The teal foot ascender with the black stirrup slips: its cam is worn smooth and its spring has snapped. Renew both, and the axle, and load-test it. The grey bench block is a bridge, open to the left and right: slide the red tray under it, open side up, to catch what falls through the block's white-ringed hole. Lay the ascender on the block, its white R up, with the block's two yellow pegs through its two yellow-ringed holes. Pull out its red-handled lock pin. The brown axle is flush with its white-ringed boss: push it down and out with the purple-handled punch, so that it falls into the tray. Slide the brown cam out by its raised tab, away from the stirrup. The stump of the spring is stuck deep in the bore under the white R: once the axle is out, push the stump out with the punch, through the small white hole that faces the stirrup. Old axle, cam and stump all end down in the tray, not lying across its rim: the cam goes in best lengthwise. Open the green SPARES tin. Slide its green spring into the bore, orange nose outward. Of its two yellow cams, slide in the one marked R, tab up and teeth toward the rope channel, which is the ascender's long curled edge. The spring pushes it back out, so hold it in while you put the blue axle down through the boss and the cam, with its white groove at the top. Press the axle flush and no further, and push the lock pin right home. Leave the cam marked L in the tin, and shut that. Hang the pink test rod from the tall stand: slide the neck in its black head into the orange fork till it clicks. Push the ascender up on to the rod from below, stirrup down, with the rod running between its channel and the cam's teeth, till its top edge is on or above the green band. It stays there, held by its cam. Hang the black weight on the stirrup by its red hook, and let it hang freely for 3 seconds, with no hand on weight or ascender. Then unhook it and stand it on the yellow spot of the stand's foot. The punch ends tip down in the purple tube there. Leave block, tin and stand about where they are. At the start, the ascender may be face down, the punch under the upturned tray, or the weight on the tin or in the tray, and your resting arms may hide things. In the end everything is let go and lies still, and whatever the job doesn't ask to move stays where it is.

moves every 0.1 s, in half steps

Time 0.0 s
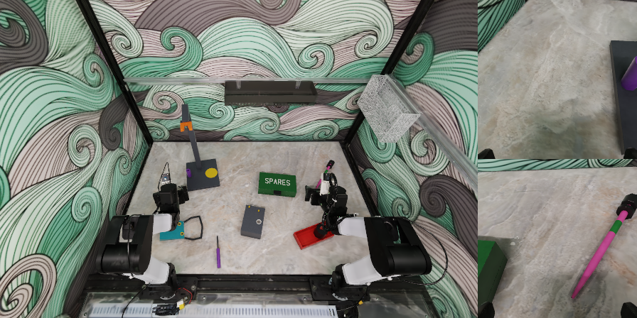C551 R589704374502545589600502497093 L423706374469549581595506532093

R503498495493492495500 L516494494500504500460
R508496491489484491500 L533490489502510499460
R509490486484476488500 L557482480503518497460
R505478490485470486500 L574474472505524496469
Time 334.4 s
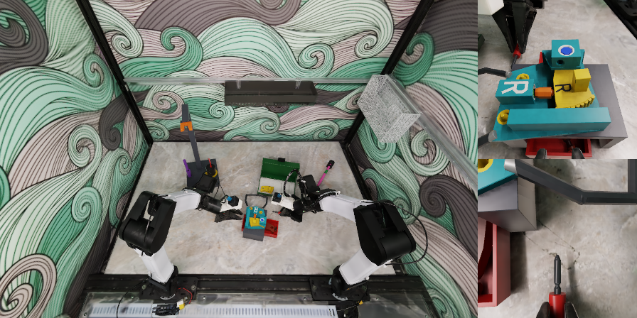C551 R547716348446583515527500596011 L504704339587547484481502402020

R493422450503490503490 L521500497
R494438436500488503490 L511502498
R495454427494488502490 L507502496
R498468428490488501490 L506504495
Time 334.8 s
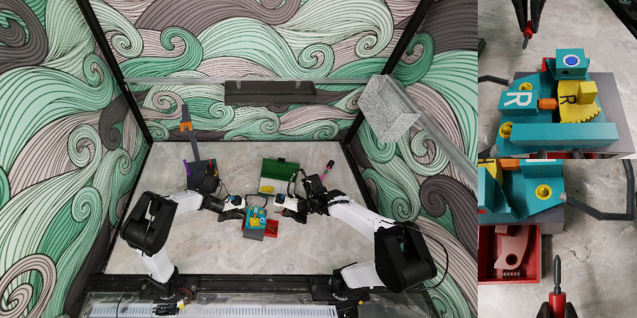C551 R547706341445582517523496597011 L506704339587547485482502402020

R496474435490490501490 L505504493
R494476444491490502490 L503504492
R494484460494492502490 L501506492
R486488469494494502490 L501506492
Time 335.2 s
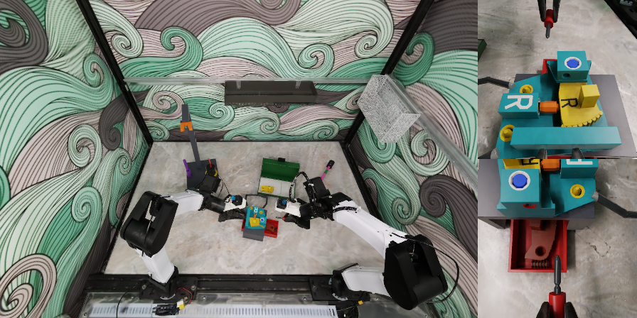C551 R547703334446583513520497598011 L507704339587547485482502402020

R480492475495496504490 L501504492
R477492477495496504490 L501504492
R479490482495500504490 L499502493
R482488489
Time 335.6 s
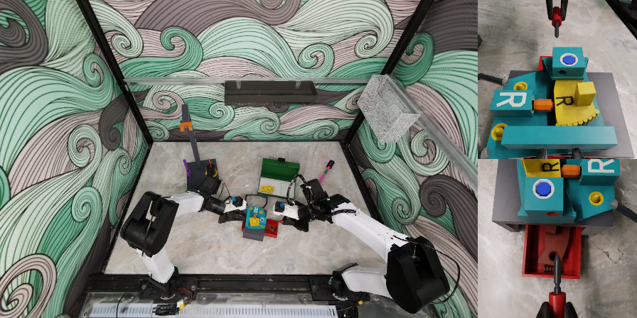C551 R544703331445583511517498599011 L507705338587548485482500402020

R481490493 L500496500
R480492499 L501494502
R480494502 L501496502
R484492503
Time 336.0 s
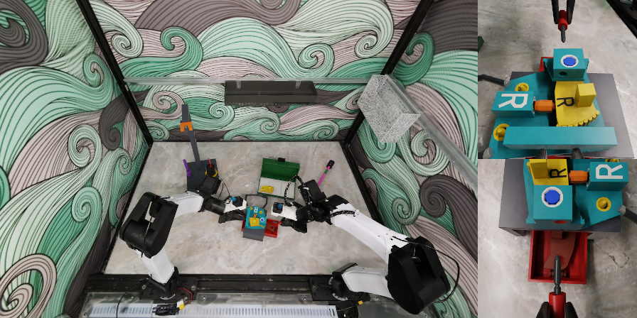C551 R543703330446583510517499599011 L507704338587548485483501402020

R487492506
R488492505
R488492505
R488492505
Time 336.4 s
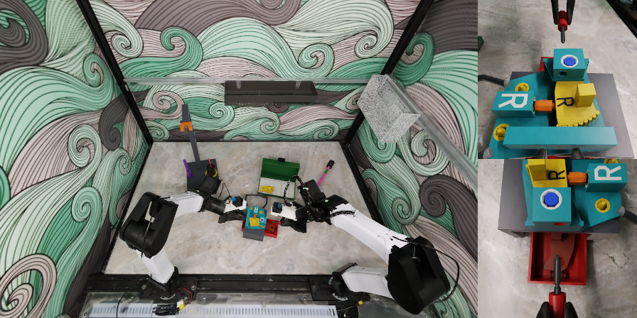C551 R542703330446583510518499598011 L507704338587548485483501402020

R490492504
R493494504
R493494504
R494494502
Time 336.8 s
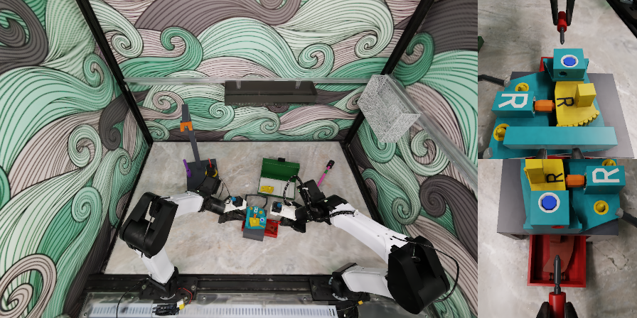C551 R542703331445583511519500598011 L507704338587548485483501402020

R494494502
R494492502
R494492502
R497494503
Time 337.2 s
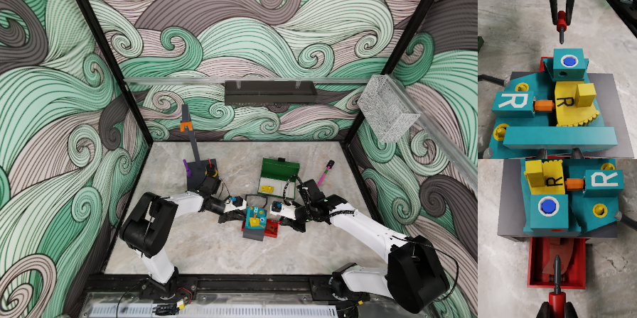C551 R541702331445582511519500598011 L507704338587548485483501402020

hold
hold
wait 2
R498500501
R494500502
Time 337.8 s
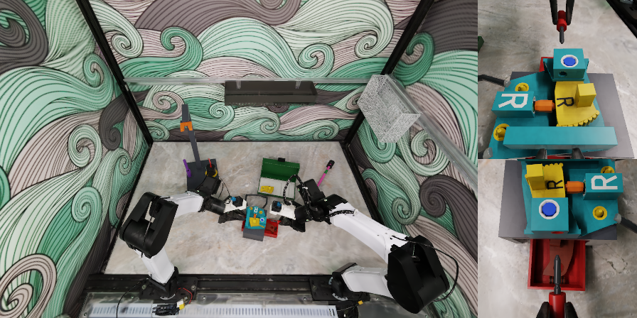C551 R541702331444582510518500598011 L507704338587548485483501402020

R489500502
R484500503
R486500505
R490500506
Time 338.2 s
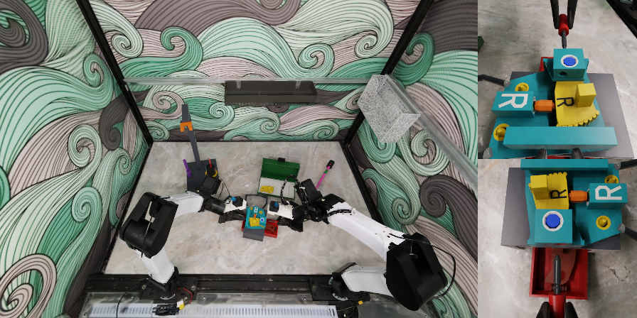C551 R539702331443582509517500599011 L507704338587548485483501402020

R490500506
R494502505
R498502504
R502502506
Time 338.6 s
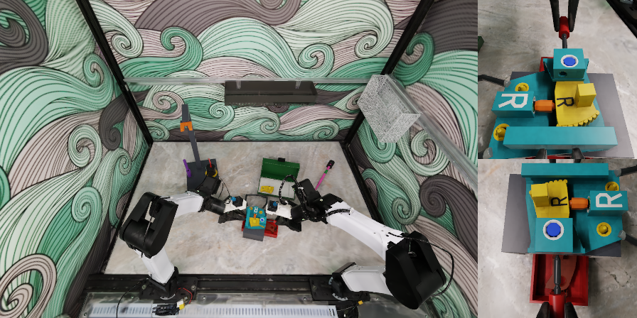C551 R537702331443582509517501599011 L507704338587548485483501402020

R504502505
R504502505
R504502505
R504502505
R504502505
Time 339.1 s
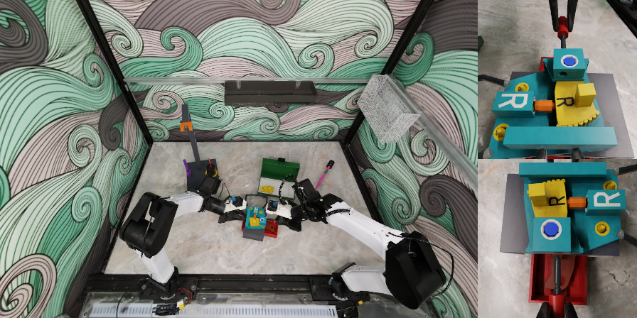C551 R538702331443582510518501598011 L507704338587548485483501402020

R503502503
hold
hold
hold
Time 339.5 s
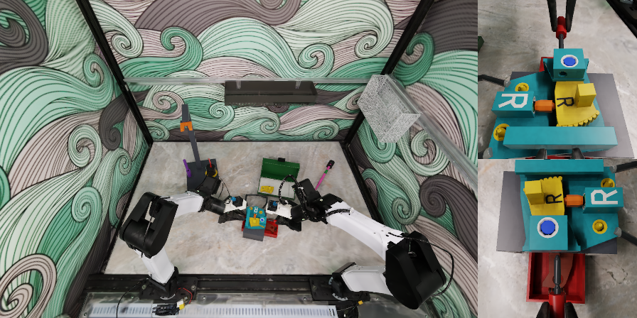C551 R538702332444582511518500598011 L507704338587548485483501402020

hold
R497500500
R493500501
R487500501
R484500503
R480498504
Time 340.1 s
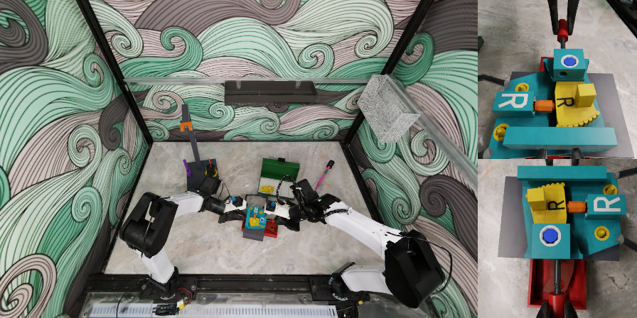C551 R536702332444582511518499598011 L507704338587548485483501402020

R476500505
R473500505
R471500507
R471500507
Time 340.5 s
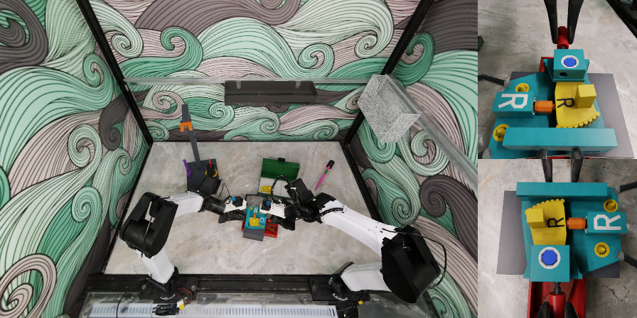C551 R532702333445583511518499598011 L507704338587548485483501402020

R471500507
R480500504
R481502503
R477500504
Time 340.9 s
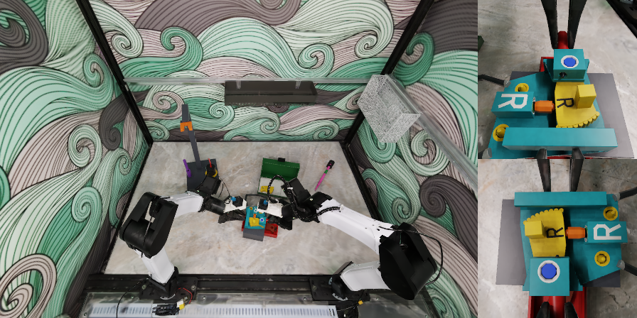C551 R530702333445583511519500598011 L507704338587548485483501401020

R477500504
R478502506
R478502506502496506490
R484502506502496506490
R488502508502496506490
R492502507502496506490
R495502504502496506490
R495502504502496506490
R495502504502496506490
R494502502502496506490
R494502502502496506490
R494502502502496506490
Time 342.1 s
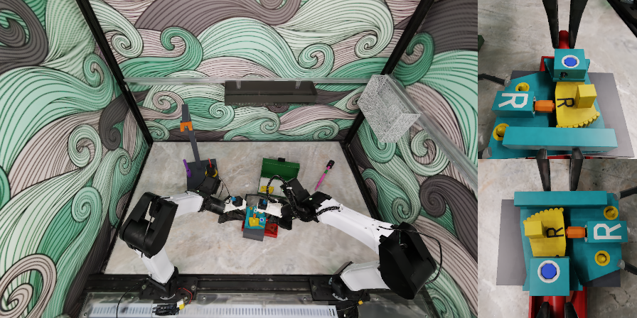C551 R530702333446584511520500598011 L507704338587548485483501401020

R494502502502496506490
R494502502502496506490
R494502502
R495500504
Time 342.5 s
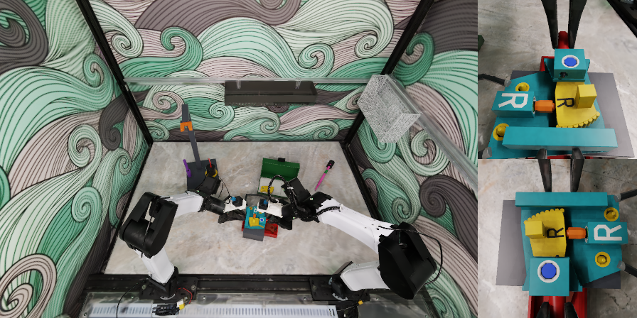C551 R530702333444582510518501598011 L507704338587548485483501401020

R495500504
R495500504
R495500504
R495500504
R495500504501500502515
R495500504501500502515
R497500503501500502513
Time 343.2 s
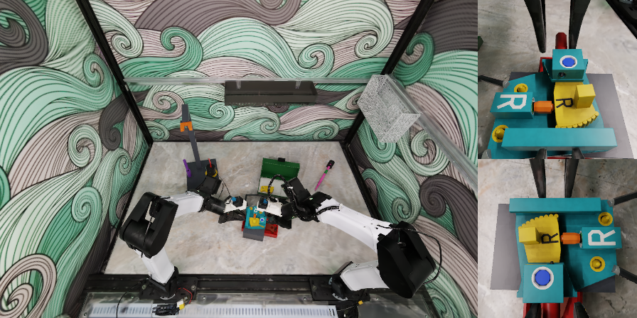C551 R529702334443582511518499598025 L507704338587548485483501402020

R500500494
R500500494
R500500494
R500500494
R500500494
R500500494
R500500494
R500500494
R500500494
R500500494
R500500494
R500500494
R502500496
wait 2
R517490495 L483492505
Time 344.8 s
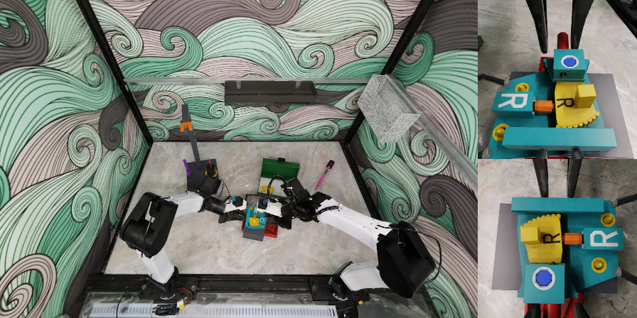C551 R529702334444582511518499598025 L507704338587548485483501402020

R530480492 L467484508
R553466491 L464476508495490504508
R577458491499504496500 L464472505491480508508
R571466515496520493527 L483474493486470515505
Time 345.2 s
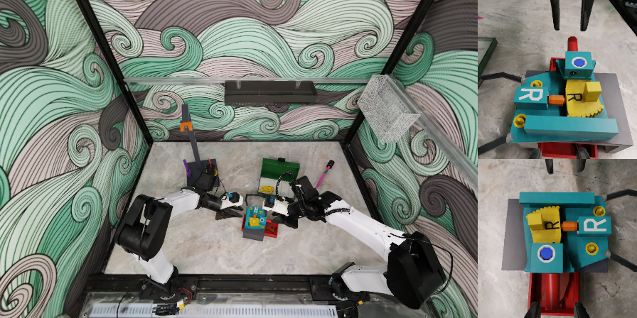C551 R535696333442580513520499598032 L504699341588547490487503401027

R553472536496532493527 L495488491480462523500
R533478559496542493514 L502506493474454528500
R530480574496552493500 L507512499474450531500
R531482587496560493500 L502512509475444532500
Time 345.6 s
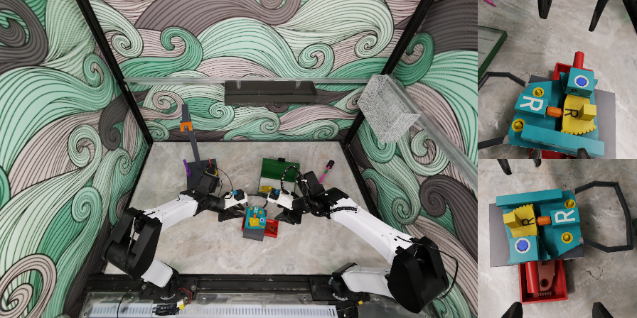C551 R538693338444581519535502594052 L507695339584555499504493400027

R532484594499564493500 L499510514477440531500
R530482598502566493500 L498508515478440533500
R530478601505566493500 L497508518479438531500
R533476604505568493500 L496502522481438533500
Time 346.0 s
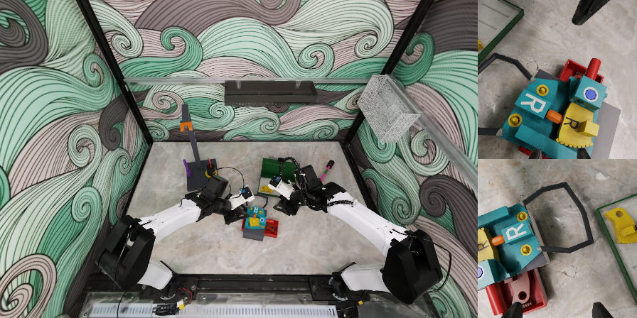C551 R539691348452582531558503581052 L510695338575566510527484405027

R533474604505568493500 L495494525482438531500
R534474606505568493500 L493490525484438530500
R536474604506568495500 L490494522484438530500
R537474603506568495500 L487500519484438533500
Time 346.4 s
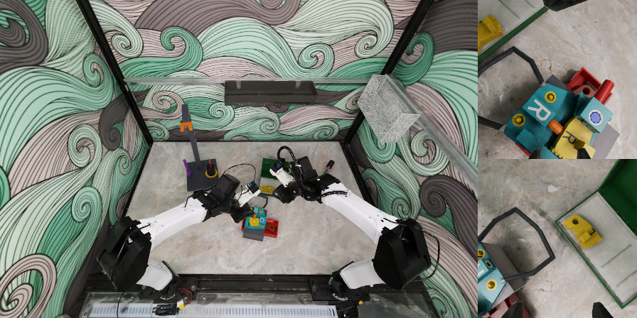C551 R541688360463583542578504562052 L513692340564574521550481415027

R537474600506568495500 L486504517482438534500
R537472600506568495500 L485510519481438536500
R539472596505568493500 L482514516480438538500
R541476589503568492500 L478514514480438538500
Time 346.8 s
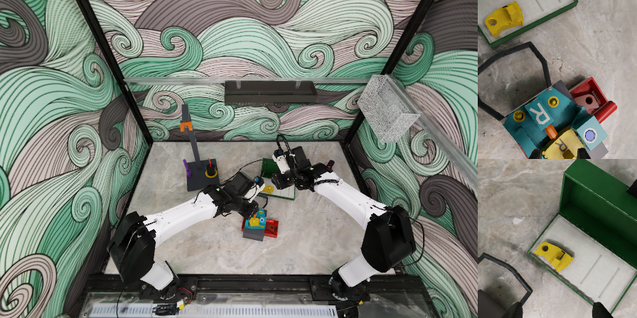C551 R542685374475582552592504538052 L517689341549583526570480432027

R543478585502568490500 L478510511482440537500
R546482582501568492500 L474510510483440539500
R549482580499570490500 L473510508483440539500
R552484577499568490500 L471512507485442540500
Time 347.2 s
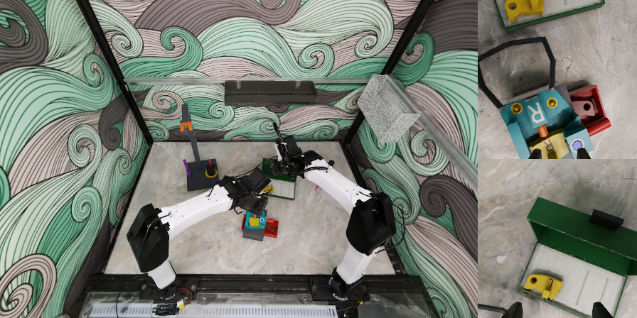C551 R543682386489582556599505512052 L520687342533590527586483452027

R554486567501564489500 L467512505485446540500
R553490552499554487500 L463514503489456536500
R554500540499544487500 L460518503491464532500
R550506536499536487500 L459524502494470529500
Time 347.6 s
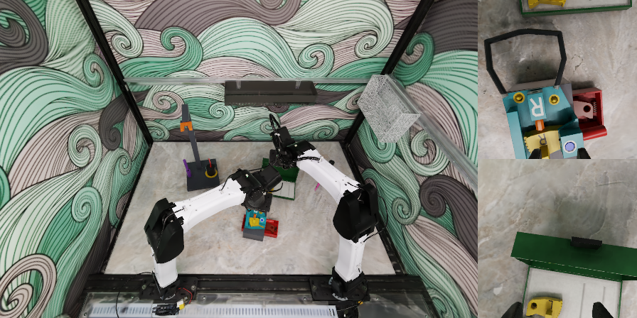C551 R544680393500583556600505492052 L521687342520595525594488470027

R550512533499530487500 L464524505495474528500
R547510533499526487500 L467524505497478527500
R546506531502524487500 L471520507500482524500
R545500527502520487500 L468516506501486523500
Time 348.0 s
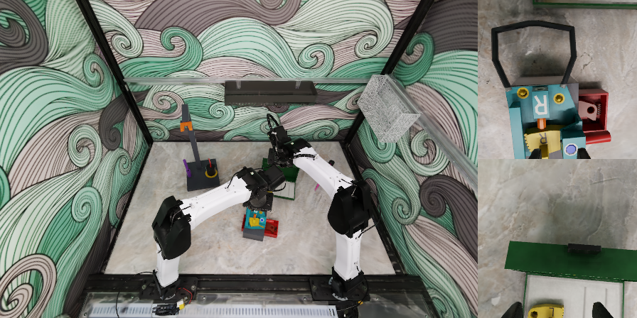C551 R544683396504584555599505485052 L521688342514596523597491478027

R545502524505518488500 L468520509503490521500
R546506526504514486500 L467524511504492520500
R545510527504514486500 L468528512503494519500
R545510527502512487500 L468526512505494517500
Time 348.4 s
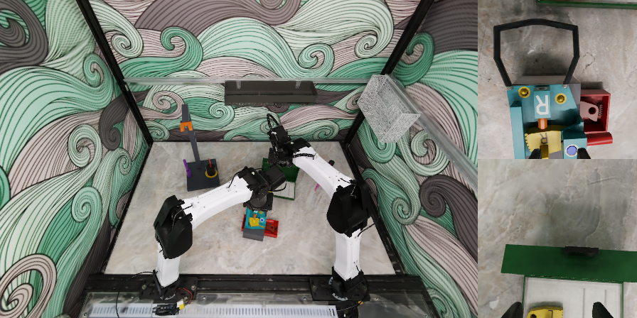C551 R545684396505584554599504484052 L521689342513597522597492479027

R541506525505512488500 L468526512505494517500
R540500524505512488500 L470526511503494519500
R538496522506512489500 L468526509503494519500
R538496522506512489500 L468526509503494519500
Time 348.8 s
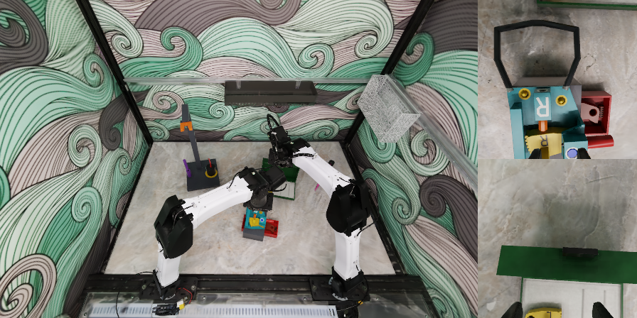C551 R546684397506584554598504483052 L520690343512597523598493480027

R538496522506512489500 L471522507505496517500
R534496521505510490500 L477514504503498513500
R523496517505506493500 L483506502502498509500
R511494509503504495500 L490502501
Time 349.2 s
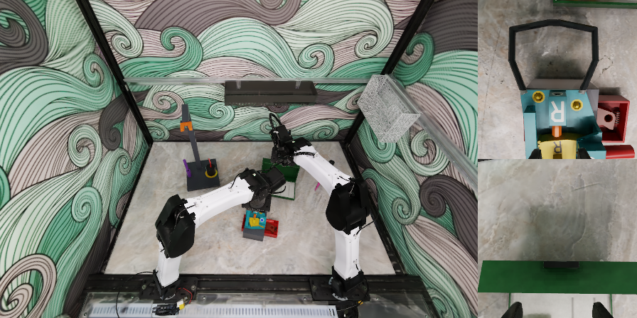C551 R550685399512583554598500479052 L518692344506597525598499481027

R503494503 L494502500
hold
hold
R497504497
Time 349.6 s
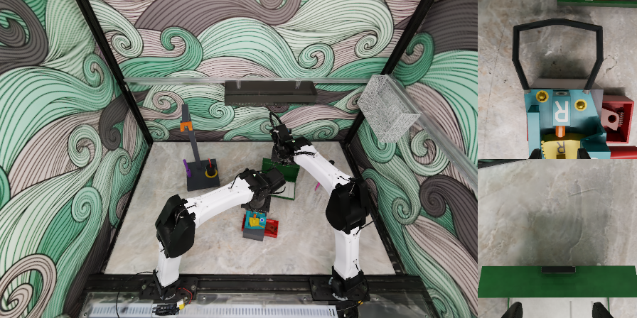C551 R551684400513582556597500478052 L517692343505597525598500481027

R499504496
R499504496
R500502497
hold
R500502497
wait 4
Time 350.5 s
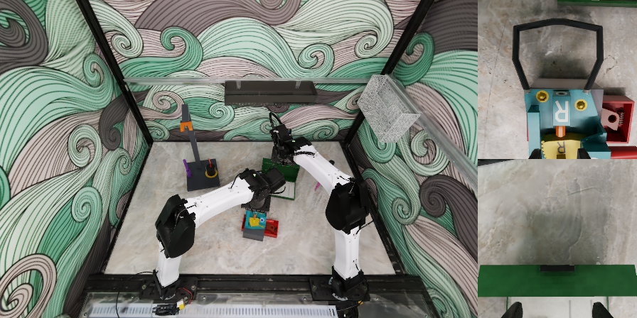C551 R551684400513582555597499478052 L517692343504597525598500481027

R501512507 L504508502
R502522514 L505516503
R504536523 L507526508
R504538529 L509528511
R505534530 L511528512
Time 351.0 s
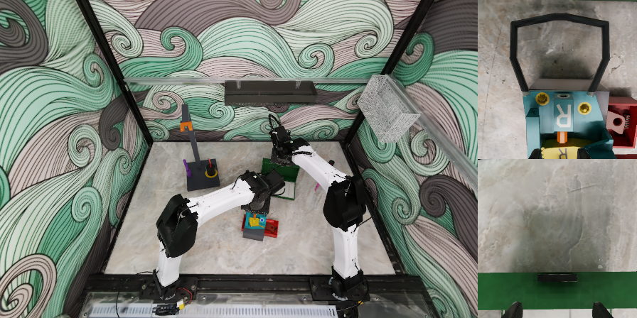C551 R552689402514583554597498477052 L517696343503597524598501481027

R504530526 L511524512
R500526521 L511520512
R500524518 L509516513
R500524516 L509516513
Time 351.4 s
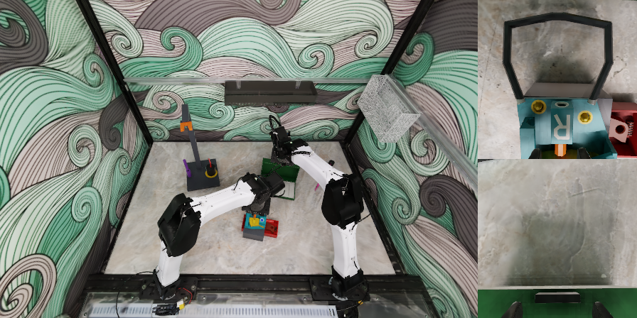C551 R552692405514583554597499477052 L517699344504597524598501481027

R501524513 L508514512
R501524513 L509514511
R501524513 L509514511
R501522510 L508512509500502497500
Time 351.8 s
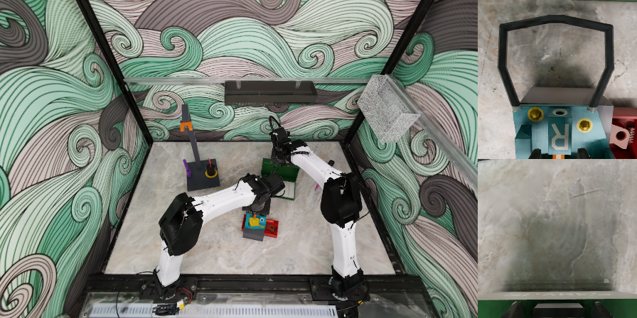C551 R552694406514583554597499477052 L518701345504597524598501482027

R501516507 L505508509
R501512504 L504506507
R500510503501498502495 L505504506
R500510503501498502495 L507504505
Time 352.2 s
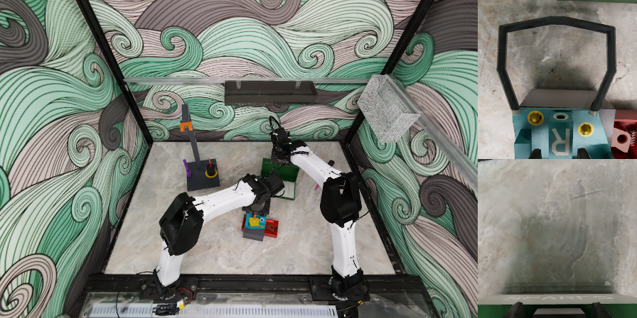C551 R552694407514583555597499477049 L518701345504597525598501482027

R501510502501498502495 L505502503
R503510500500498500495 L504502505
R502506499500500500495 L503500503
R500498500501500502495
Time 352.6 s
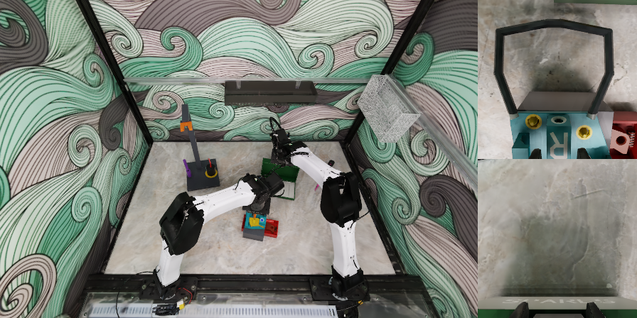C551 R552696407513582555598499478042 L518702346505597524598500481027

R499500498500500500495
R500498497500500500495
R500498497500500500495
R500498497500500500495
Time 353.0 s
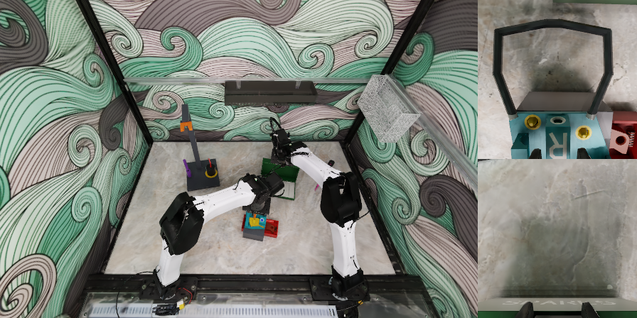C551 R553696408513582555598500478035 L518702346505597524598500481027

R500498497498500501495
R499498496498500501495
R499498496498500501495
R497498497498500501495
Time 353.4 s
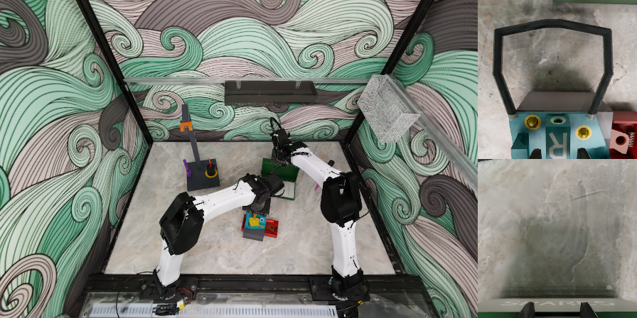C551 R553696408513582555597500478034 L518702346505597524598500481027

R499498496498500501508
R499498496
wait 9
L501504502
L501508502
L503514503
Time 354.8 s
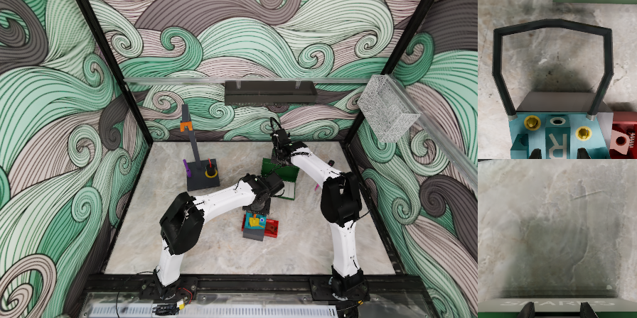C551 R553696408513582555597500478034 L518702346505597524598500481027

L501518504
L501522504
L500522503
L498522504
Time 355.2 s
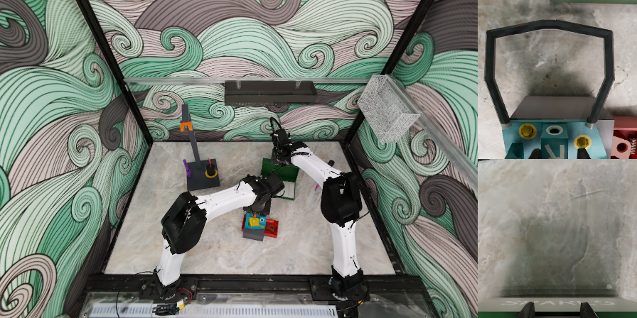C551 R553696407513582555597500478034 L519704346505597524598499481028

L498516504
L497512503
L497508503
L496506501
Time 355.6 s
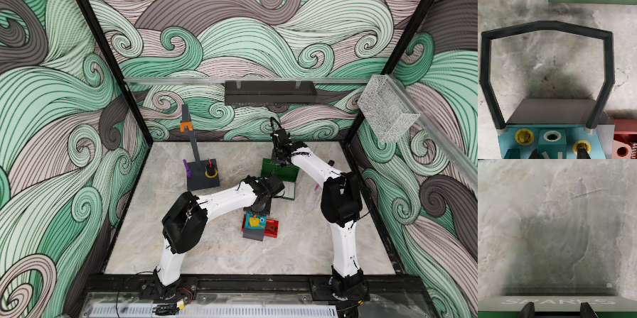C551 R553696407512583555598500478034 L519705347506597525598499481028

L496508501498502501491
L494508502498502501491
L497506500498502501484
L502504499500502500486
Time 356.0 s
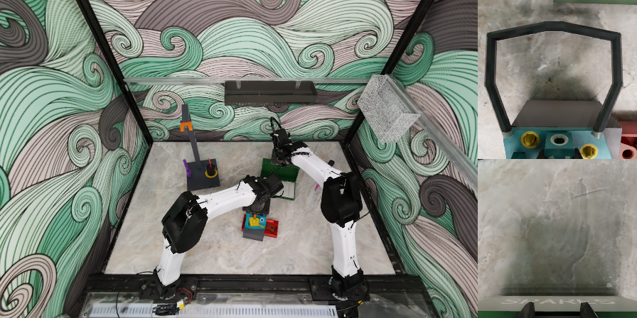C551 R553696407512583555598500478034 L518706347505597524598500481018

L503502497500502500487
L503502497500502500492
L502502499500502500492
L502502499500500500492
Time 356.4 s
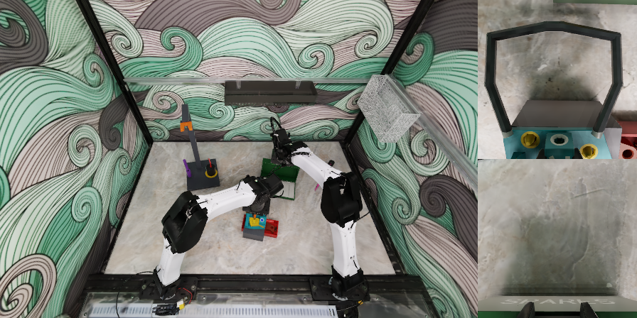C551 R553696407512583555598500478034 L518706347505597524598500481018

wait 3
L500496500
L500490500
L498480501
L498468501
L500446500
L499422498
L472414501502512499490
L443416505505522496490
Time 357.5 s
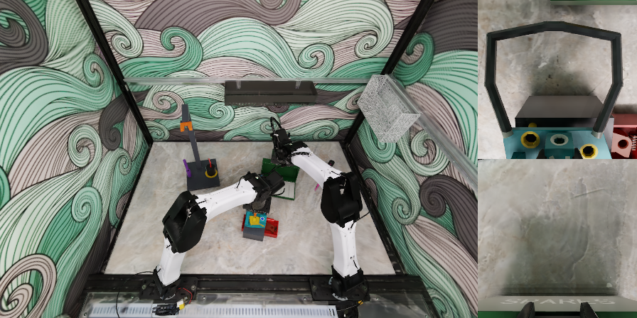C551 R553696407512583555598500478034 L518702347504597522597501477018

L437426504505522496490
L426430509508530493490
L430438514509540489490
L430452511511550488490
